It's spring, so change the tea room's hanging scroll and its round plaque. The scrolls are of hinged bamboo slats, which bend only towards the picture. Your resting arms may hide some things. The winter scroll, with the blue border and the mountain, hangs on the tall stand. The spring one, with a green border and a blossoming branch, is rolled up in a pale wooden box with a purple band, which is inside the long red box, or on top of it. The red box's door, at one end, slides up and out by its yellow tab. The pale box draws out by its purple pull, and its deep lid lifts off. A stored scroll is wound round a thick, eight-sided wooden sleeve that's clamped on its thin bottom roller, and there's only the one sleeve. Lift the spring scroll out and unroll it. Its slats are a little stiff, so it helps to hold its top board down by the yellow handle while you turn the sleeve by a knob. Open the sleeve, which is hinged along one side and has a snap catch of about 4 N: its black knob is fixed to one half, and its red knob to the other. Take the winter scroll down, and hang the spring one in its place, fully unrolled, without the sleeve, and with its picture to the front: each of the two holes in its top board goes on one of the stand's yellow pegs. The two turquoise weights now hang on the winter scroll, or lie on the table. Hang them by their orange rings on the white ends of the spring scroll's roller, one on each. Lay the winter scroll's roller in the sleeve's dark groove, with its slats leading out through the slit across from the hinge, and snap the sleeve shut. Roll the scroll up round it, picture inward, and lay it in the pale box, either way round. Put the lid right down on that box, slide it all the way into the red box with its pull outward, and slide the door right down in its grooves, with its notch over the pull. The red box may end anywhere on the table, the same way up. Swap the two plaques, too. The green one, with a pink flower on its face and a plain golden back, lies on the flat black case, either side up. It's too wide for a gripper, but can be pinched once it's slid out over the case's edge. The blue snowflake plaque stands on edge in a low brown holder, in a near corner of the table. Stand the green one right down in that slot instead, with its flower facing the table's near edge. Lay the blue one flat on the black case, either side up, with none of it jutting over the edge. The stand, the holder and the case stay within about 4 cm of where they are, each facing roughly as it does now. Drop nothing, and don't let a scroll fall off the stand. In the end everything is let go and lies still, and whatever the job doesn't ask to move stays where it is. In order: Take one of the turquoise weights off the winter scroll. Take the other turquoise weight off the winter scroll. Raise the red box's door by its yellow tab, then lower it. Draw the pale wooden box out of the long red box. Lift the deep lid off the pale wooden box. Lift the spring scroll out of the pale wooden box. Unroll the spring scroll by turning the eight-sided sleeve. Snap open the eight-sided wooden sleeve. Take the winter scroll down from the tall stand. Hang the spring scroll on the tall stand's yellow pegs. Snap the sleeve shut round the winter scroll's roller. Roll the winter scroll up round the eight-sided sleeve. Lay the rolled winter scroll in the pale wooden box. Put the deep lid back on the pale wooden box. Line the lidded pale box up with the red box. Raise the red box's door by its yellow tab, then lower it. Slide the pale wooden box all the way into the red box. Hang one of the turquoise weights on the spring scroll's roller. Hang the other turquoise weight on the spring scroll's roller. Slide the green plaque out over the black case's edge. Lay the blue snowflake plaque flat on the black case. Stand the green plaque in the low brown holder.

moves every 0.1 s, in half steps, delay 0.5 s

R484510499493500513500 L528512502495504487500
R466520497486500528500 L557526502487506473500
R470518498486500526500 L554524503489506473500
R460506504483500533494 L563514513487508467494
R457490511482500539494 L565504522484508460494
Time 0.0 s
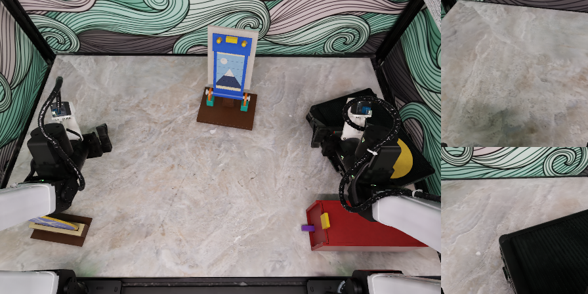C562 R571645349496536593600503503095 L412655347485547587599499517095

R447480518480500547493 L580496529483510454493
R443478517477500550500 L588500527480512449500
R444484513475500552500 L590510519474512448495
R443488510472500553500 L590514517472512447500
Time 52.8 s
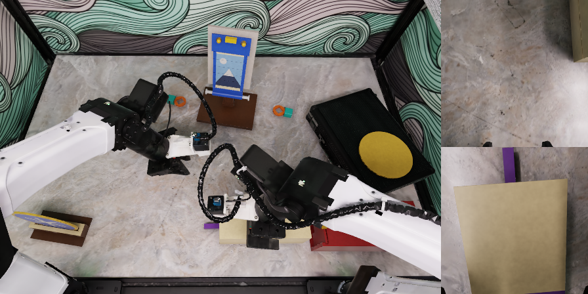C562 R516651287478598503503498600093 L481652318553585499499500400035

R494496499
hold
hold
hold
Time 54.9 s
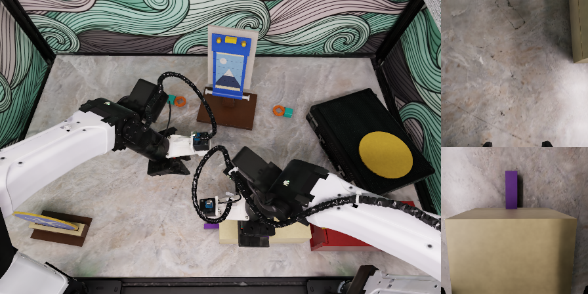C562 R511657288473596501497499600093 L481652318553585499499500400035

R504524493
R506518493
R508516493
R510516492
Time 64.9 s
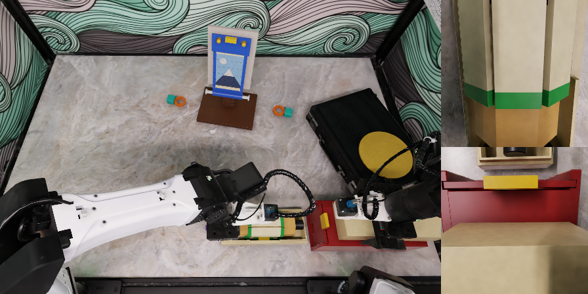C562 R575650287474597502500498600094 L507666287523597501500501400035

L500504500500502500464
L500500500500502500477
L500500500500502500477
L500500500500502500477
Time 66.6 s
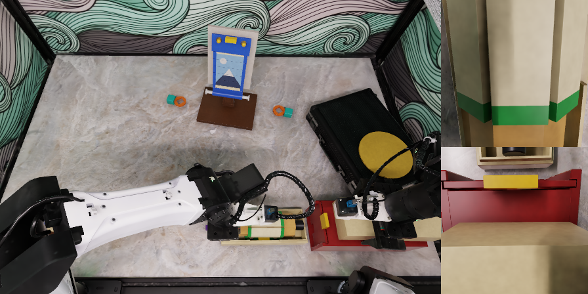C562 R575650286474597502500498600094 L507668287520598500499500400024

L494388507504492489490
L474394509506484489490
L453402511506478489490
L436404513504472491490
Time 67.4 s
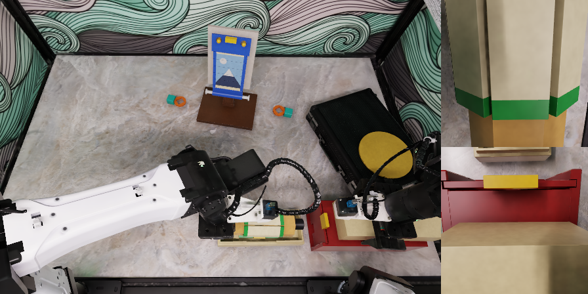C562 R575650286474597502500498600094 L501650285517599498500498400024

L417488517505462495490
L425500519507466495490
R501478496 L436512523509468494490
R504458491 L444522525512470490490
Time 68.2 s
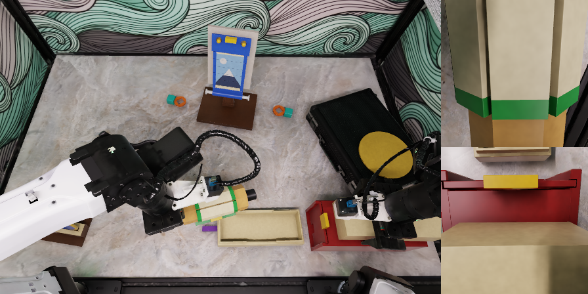C562 R575649287475597502500498600094 L474643287515599501530496405024

R453474509496492511500 L470518526517482489490
R442478514499494514492 L488516528517488489490
R426480519501492516492 L504518527519494488490
R410478528502490519500 L505528526517494489490
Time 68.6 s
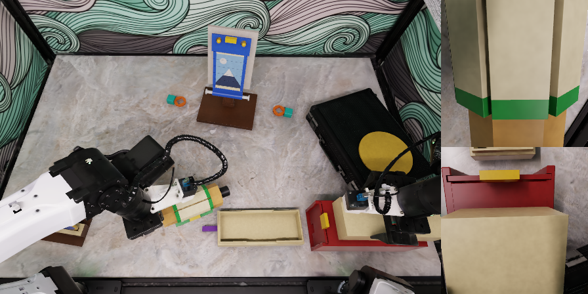C562 R575640289476597505497494600091 L462653286514599502542496409024

R432484524503496517500 L505516526517496489490
R433484529505498517493 L510512529517496489490
R426482531507494518493 L512518529517496489490
R410478538508490520500 L511528525514496491490
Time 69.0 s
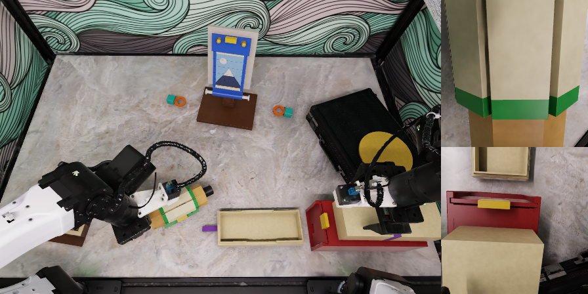C562 R569636291474596504490493599085 L457659286514599503548496412024

R428482532507494518500 L509518524512496492490
R428486534507496518500 L511504527512496492490
R421490535508492518500 L506498520509494496490
R406490540510488520500 L503496515507494497490
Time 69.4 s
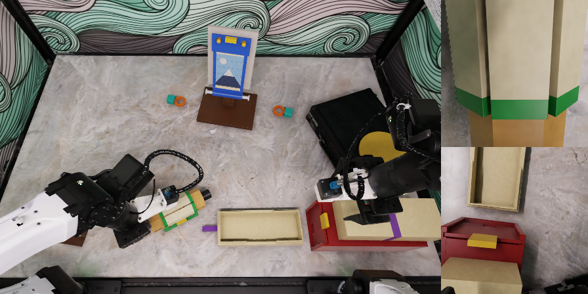C562 R557634295468595503483491598077 L456666285515599505548497412024

R425492535508492518500 L501494515507494497490
R423498537508494518500 L502492509497494493490
R416504538510492519500 L505492503488494487490
R404510539510488520500 L509490498479496483490
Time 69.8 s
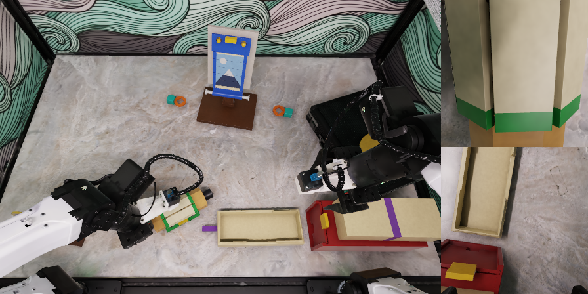C562 R547632299462593504477486596077 L457669287517598507548498412024

R424506533508492518500 L509488496482500486490
R426514533508492518488 L509486498479502485490
R422524531510490520488 L506486499477504483490
R410536530510486520494 L504486501472504480490
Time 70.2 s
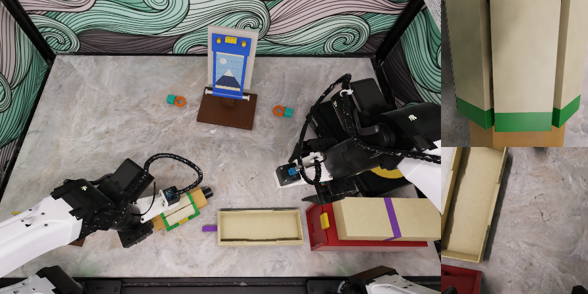C562 R536633303457590504471482594077 L457670287519598506549496413024

R408548528508486520494 L504486501470504479490
R408552528508486520494 L502484500468504479490
R411552526508486520500 L502484500470504479490
R411550526510486522500 L502484500470504477490
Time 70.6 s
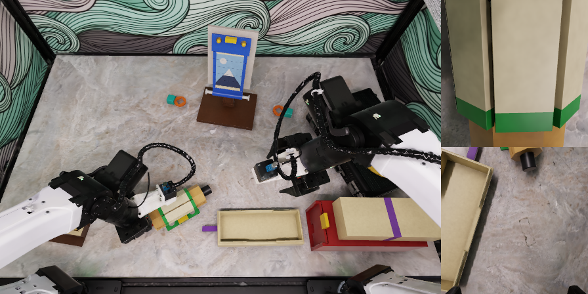C562 R527635307453588505467477592069 L457669287524597498551486415024

R411550524510486522500 L503484496470504477490
R412550522510486522500 L501484496468504477490
R419552516508486520500 L501482496470504477490
R431552508508486520500 L501482496472504480490
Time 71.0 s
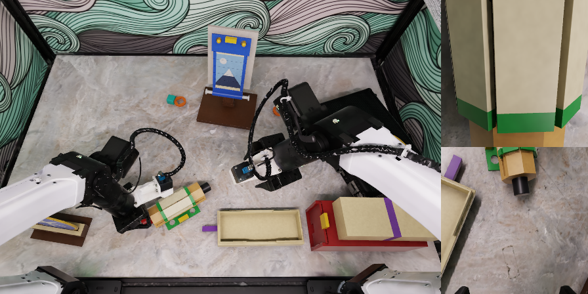C562 R514644311448585504461472587061 L456669289534592482549466419024

R445546501507488518500 L503482495477504483490
R453538498507490518500 L503482495479504483490
R458530497505490515500 L504480493482502486490
R466520495503492513500 L504480491484502488490
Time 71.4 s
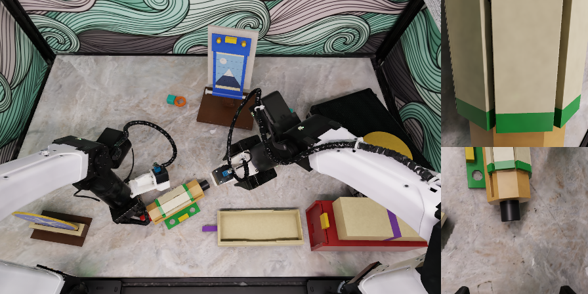C562 R504651315443582504457466584061 L456669290542586470545452425024

R475512493502494511500 L503480495475502483490
R484508490500494508500 L500480498462500476490
R486508489498494508500 L500482500457500473490
R489510485496494507500 L500482502461500473490
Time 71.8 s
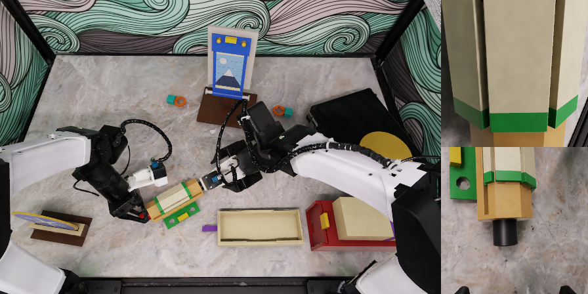C562 R497659316439579504455461580061 L455669291547579461541441430024

R489510485497496505500 L500482498473500482490
R493510486497496504500 L502488500481500486490
R493504492 L501492504484500488490
R496502497 L501492504486500491490
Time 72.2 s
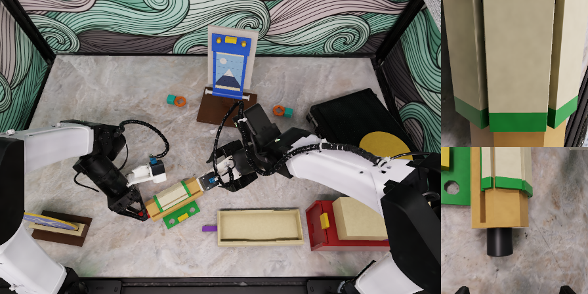C562 R495660317437577505455458579061 L454669292553569451536429439024

L502492502489500492490
L502494500495498495490
L502494500495498495490
L502494500495498497490
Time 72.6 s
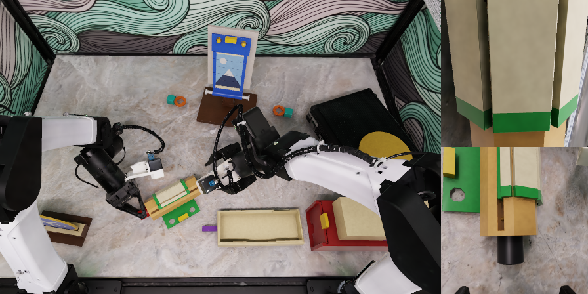C562 R494661315435576502454458578061 L454669293557560443530421447024

L502494500495498497490
L502494500
L502494500
L502494500
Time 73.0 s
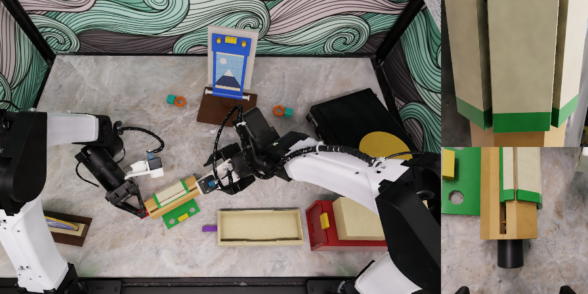C562 R494661315435576502454458578061 L454669293557557442529419449024

L502494500
L502494500
L502494498
L502494498
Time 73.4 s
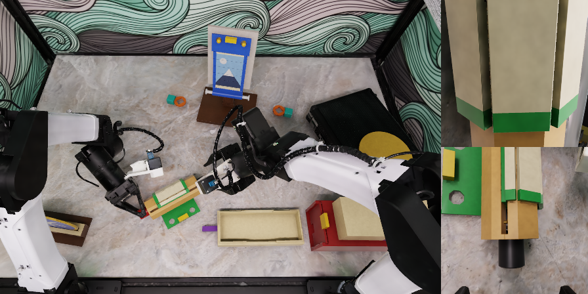C562 R494661315435576502454458578061 L454669293558556441528418450024

L502494498
L502494498
R484518499498500500500 L503496496
R466538495498498502500 L503496496
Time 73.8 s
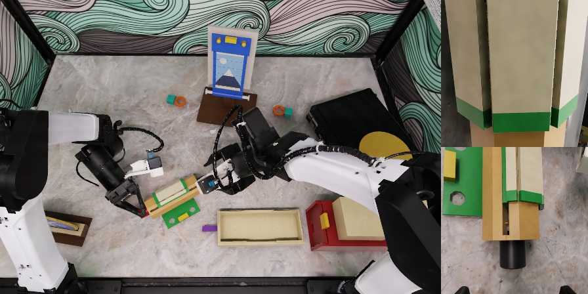C562 R494661315435576502454458578061 L454669294558556441528418450024

R460544496 L503496496
R462534504 L501496496
R475510513507502506500 L501496496
R484496517507504506500 L501496496
R492492517507504504500 L501496496
R495494513505504503500 L501496496
R498494512506502501460 L499496496
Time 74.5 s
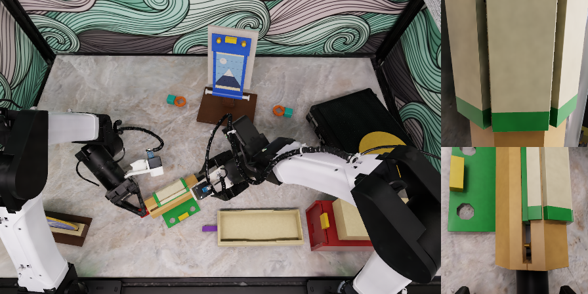C562 R490669312436577497452462579061 L454669294559556441528418450024

R498496512506502501460 L499498496
R498496510504502501460 L499498496
R504500503500502498476
R504502503500502498476
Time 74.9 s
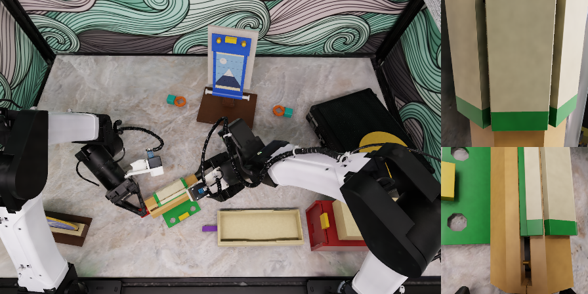C562 R488669313435576499453461579061 L454669294559556441528418450024

R504500503500500498476
L500500498500500500521
L500500498500500500521
L500500498500500500518
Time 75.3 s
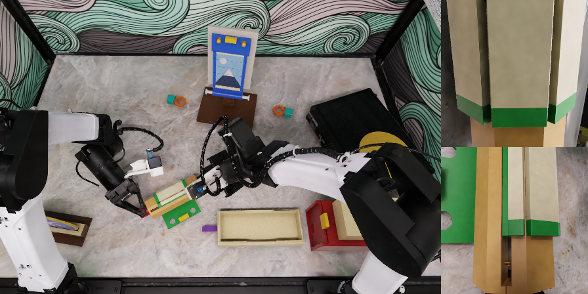C562 R487668314433575501454458578024 L454668294559555441528418451024

L496504499
L494506499
L494506501
R508506489488500491490 L479496514519500508500
R519512477475500484490 L464484527534498511500
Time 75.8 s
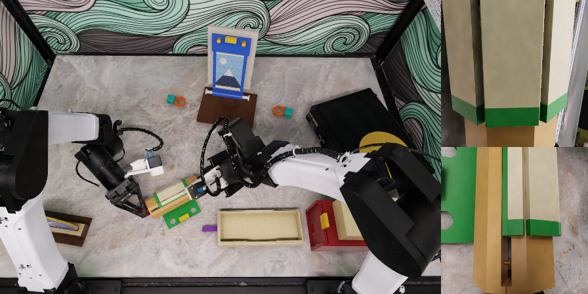C562 R488668314434575501454459578024 L455667294561554441527417452043

R516510481462500478490 L455474538550496517500
R512508484453500472490 L456472542555496520500
R511508486447500470490 L467484532555496522500
R513506484445500468490 L475494523553494521500
R516504483445500468490 L478500516553492521500
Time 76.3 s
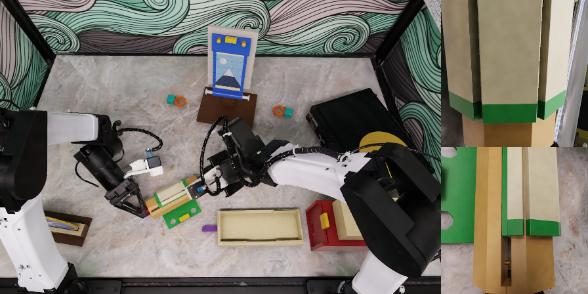C562 R488668314435576500453461579024 L454667294561555442528418451043

R516500483445500468490 L480500518557490522500
R515498485445500470490 L482500519559488521500
R513498486443500470490 L483500521559488521500
R510498490447502472490 L484498525559488521500
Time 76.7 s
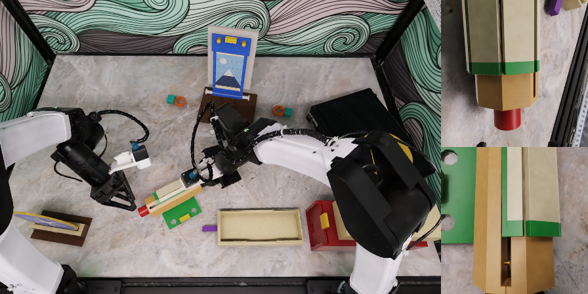C562 R487668315446582483450485585024 L449661297557573463535437431043

R509498494450502475490 L486498530561490523500
R504500499459502479490 L489498532561492523500
R499506504467502483490 L490498537560492525500
R505506497476502487490 L493498542558492526507
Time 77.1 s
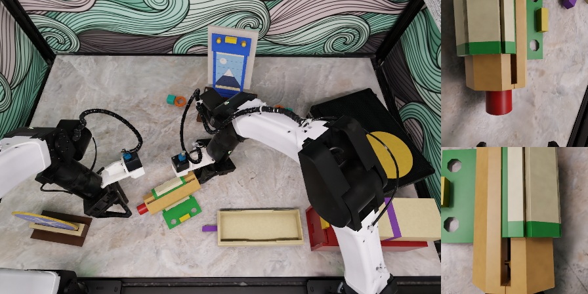C562 R486667317458583463449512585024 L446659293553584485543459419043

R510506490482504490490 L495496544559492529507
R515506485486504491490 L496494546559490529507
R515506485488504491490 L496490548562488527500
R515506485488504491490 L498484551562486527505
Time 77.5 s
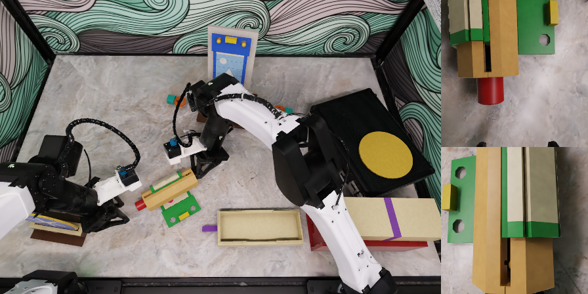C562 R483667320466579449451531581024 L445659291545589508546485413043

R515506485487504493490 L500478551564484526500
R515506485487502493490 L501472551564484524500
R515506487487502493490 L503470552567482520500
R513504486489502494490 L506470548558480514500
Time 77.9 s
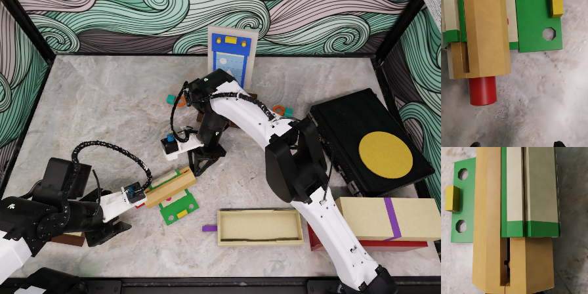C562 R483668321467578448451533581024 L446661290533590527543511411052

R513502486491500492490 L509470543550478506500
R511502488493498492490 L510468541543476501500
R511502488493498492490 L513470535540478496500
R511502486493498492490 L516474530536480495500
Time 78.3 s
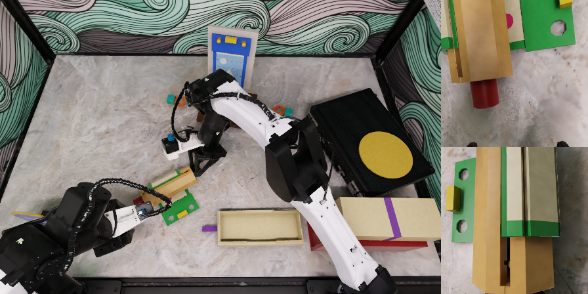C562 R483668321466577446452535581024 L447663289522585547535538415055

R511502486495498493490 L517474526534482493500
R511500486495498493490 L519472526533484490500
R511500486495500493490 L516470530529484488500
R511500486493500492490 L516470530526486485500
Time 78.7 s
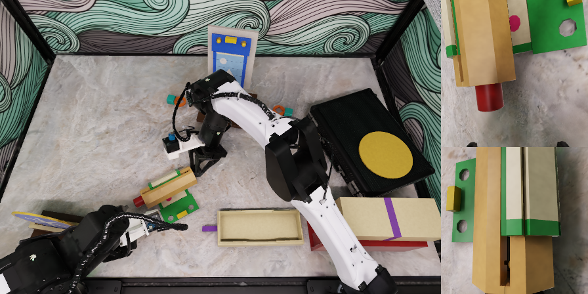C562 R483668321466577446452536580024 L448664290513580559532553421055

R511500488495500493490 L516470530522486484500
R512498490495498493490 L519470526520490484500
R512498490495498493490 L519470526518490483500
R512498490495498493490 L519472525517492485500
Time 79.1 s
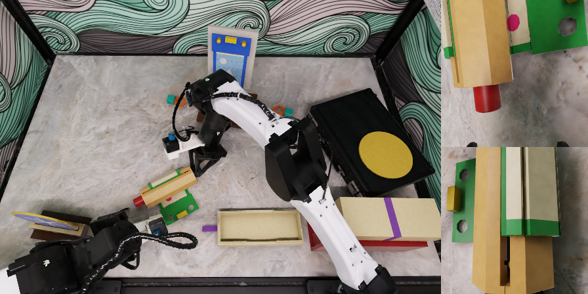C562 R483668321466577446453536580024 L448665289509576564530560426055

R512498490495498493490 L518474520515494487500
R512498490495500493490 L515480515511496488500
R512498490495500493490 L512486511508498491500
R512498490495500493490 L509490508503498495500
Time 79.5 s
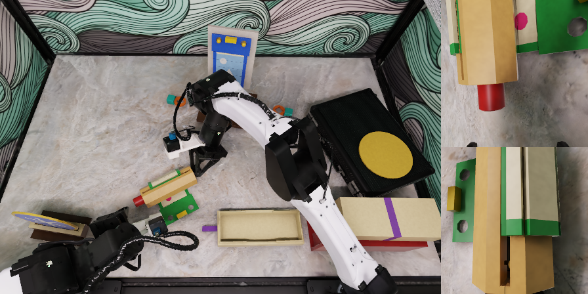C562 R483668321465576445453536580024 L448664290508574567533561428055

R512498490495498493490 L505494503
R512498490495500493490
R512498490495500493490
R512498490495500493490
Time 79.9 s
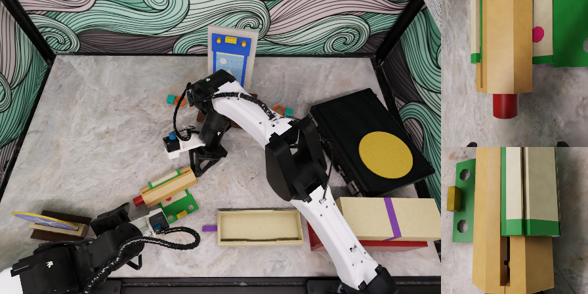C562 R483668321465576445453536580024 L449661292509570571538564433055

R512498490495500493490
R512498490495500493490
R512498490495500493490
R510498490495500493490
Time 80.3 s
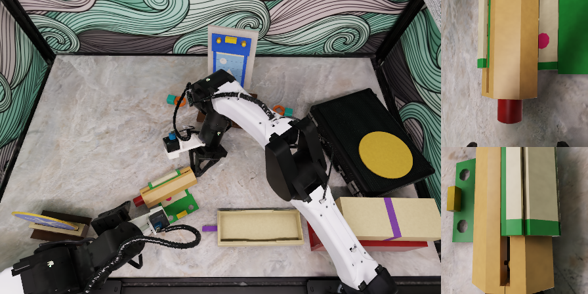C562 R483668321465576445453536580024 L450661293510569572539564434055

R510498490495500493490
R512498490495500493490
R512498490495500493490
R512498490495500493490
R510498490495500493490
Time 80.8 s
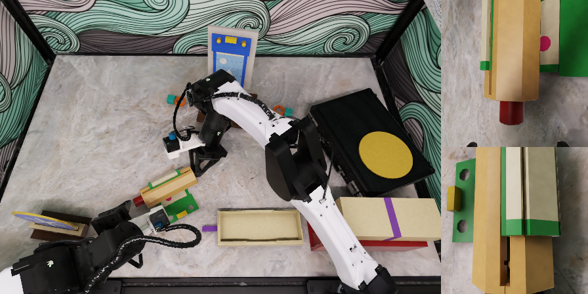C562 R483668321465576445453536580024 L450660293510569572539564434055

R510498490495500493490
R512498490495500493490 L502510519
R512498490495500493490 L507520536
R512498490495500493490 L503532546
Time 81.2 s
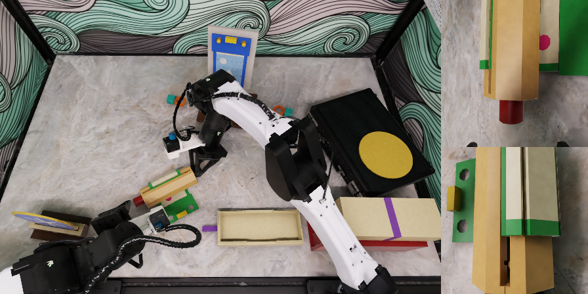C562 R483668321465576445453536580024 L450661293510569572539564434055

R510498490495500493490 L503540546502506498500
R510498490495500493490 L505536536505510497500
R510498490495500493490 L512526531505512495500
R512498490495500493490 L518510522508512493500
R512498490495500493490 L514504513505510495500
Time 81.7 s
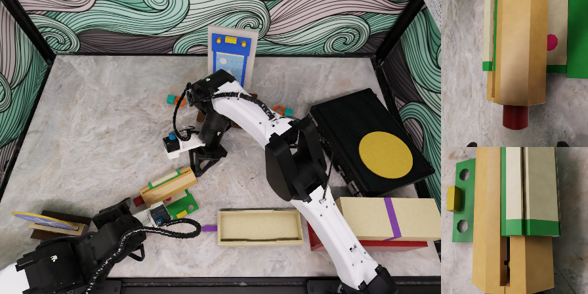C562 R483668321465576445453536580024 L449663297506570571540563434055

R510498490495500493490 L509502504505506497500
R510498490495500493490 L502506500
R512498490495500493490 L498508498500504498460
R512498490495500493490 L496510499500502500460
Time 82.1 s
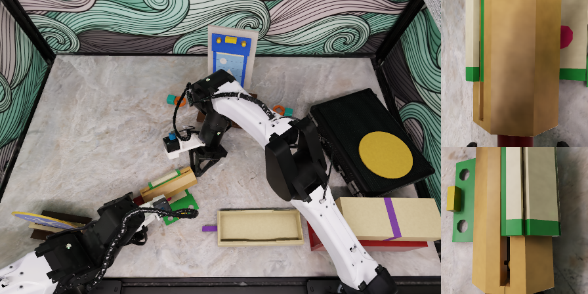C562 R483668321465576445453536580024 L449668301507571570539563433055

R510498490495500493490 L496508497500502500463
R510498490495498495490 L496504499500500500476
R510498490495498495490 L496504499500500500476
R511498488495498495490 L496504499500500500476
